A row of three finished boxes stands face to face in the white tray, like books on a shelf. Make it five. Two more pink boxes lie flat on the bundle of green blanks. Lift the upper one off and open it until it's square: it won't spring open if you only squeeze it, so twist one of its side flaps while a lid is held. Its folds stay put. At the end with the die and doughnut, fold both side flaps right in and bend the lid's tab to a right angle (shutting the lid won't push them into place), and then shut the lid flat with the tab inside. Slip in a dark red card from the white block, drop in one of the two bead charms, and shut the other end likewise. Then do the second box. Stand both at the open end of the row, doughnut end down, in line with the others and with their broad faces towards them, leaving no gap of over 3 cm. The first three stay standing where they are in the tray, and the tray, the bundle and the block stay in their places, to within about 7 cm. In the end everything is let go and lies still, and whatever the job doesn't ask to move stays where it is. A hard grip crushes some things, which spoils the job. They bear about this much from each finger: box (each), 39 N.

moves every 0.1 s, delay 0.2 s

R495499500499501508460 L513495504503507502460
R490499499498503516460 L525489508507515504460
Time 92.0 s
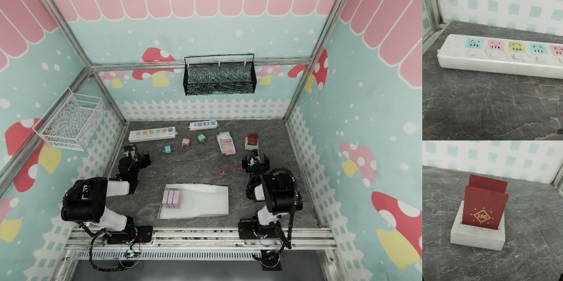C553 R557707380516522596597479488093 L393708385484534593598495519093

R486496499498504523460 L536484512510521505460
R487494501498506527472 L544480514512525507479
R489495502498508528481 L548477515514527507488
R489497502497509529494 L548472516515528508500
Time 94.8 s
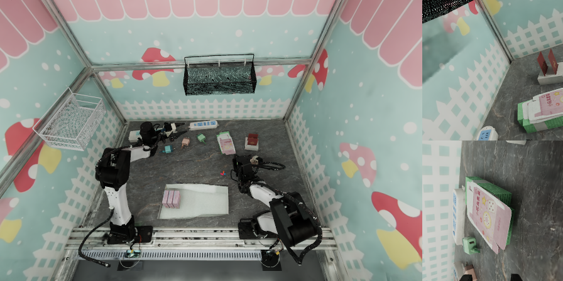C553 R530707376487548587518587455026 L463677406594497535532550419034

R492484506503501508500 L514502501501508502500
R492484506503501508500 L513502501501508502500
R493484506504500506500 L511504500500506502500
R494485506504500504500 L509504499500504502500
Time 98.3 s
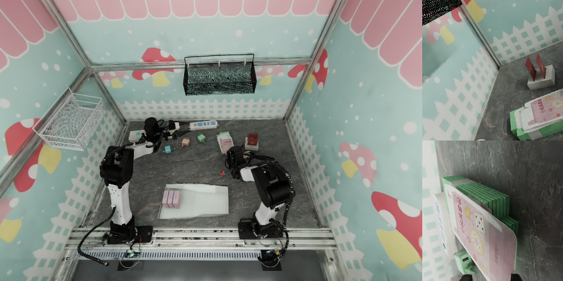C553 R523717391484555582509583445026 L468677406597499525522553418034

R503512498496500499500
R503512498496500499500
R503510498497500499500
R502508497
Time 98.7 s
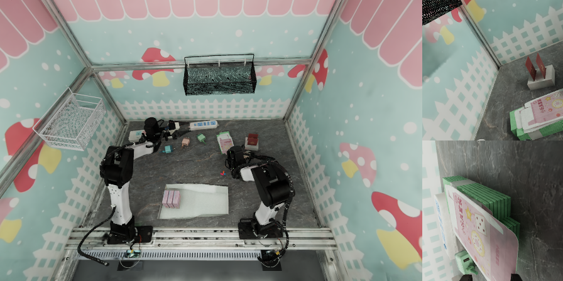C553 R523718392484555582509583445026 L468677406597499525522553418034

R502506497
R501504498
R501503498
R501503498
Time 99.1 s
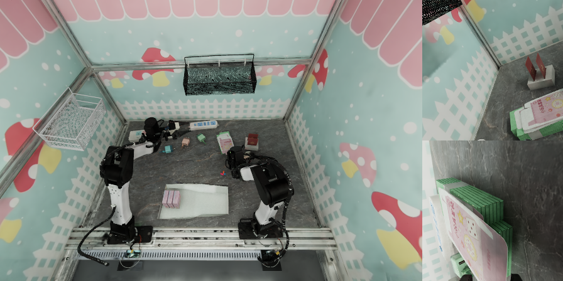C553 R524719392484557581509582444026 L468677406597499525522553418034

R501503498
R501502498
R501502498
R501502498
R501502498
R501502498
R500502498
R500502498
R500502498
R500502498
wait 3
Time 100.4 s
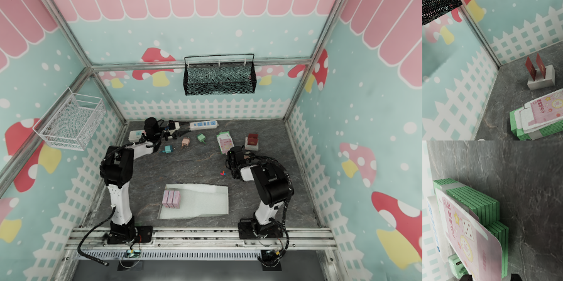C553 R524720391485558580510582443026 L468677406597499525522553418034

hold
R500500500500500500479
R500500500500500500479
R500499500500500500491
hold
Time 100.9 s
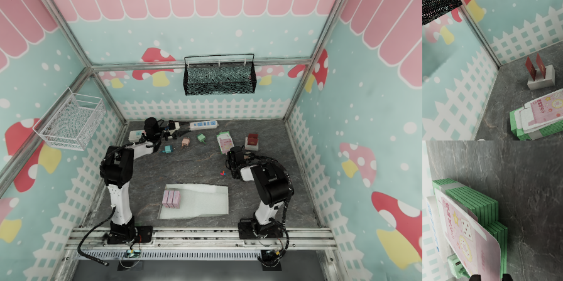C553 R524720391485558580510582443008 L468677406597499525522553418034

hold
R500499500500500500505
R500499500500500500505
hold
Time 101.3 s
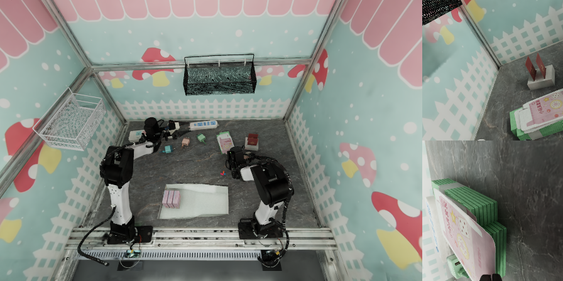C553 R524720391485558580510582443001 L468677406597499525522553418034

hold
R499498501
R499498501
R499498501
R500498501
R500498501
R500498501
R500498501
R500498501
R500498501
R499498501
R500498501
R500498501
R500498501
R499498501
R499498501
R500498501
R500498501
R500498501
R500498501
R500498501
hold
R499499501501500501496
hold
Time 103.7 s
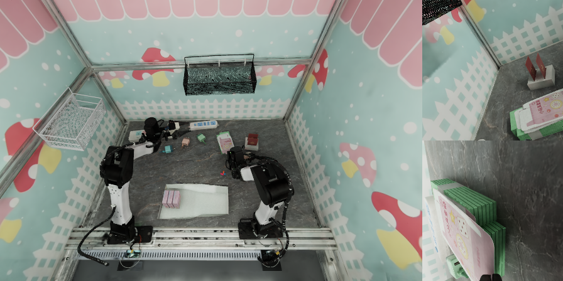C553 R524720391485558580510581443001 L468677406597499525522553418034

hold
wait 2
R500500501500500500506
hold
hold
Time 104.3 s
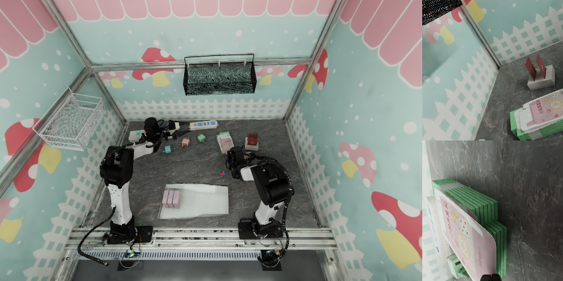C553 R524720391485558580510582443000 L468677406597499525522553418034

hold
R500480501498500500500
R500459502495500499500
R499440503493500499500
R499436500491500498500
R496452490484497496500
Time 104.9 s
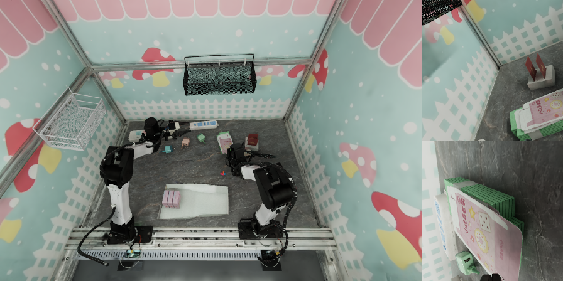C553 R523711393484557581509582444000 L468677406597499525522553418034

R493467481479495494500
R482474475476490492500
R474473470476486491500
R464478466476482490500
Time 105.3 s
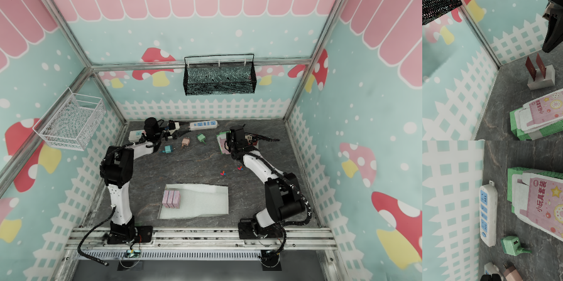C553 R521686397483559579510581442000 L468677406597499525522553418034

R461488465475481489500
R460500464473480487500
R461502463473479487500
R477509469485469477500
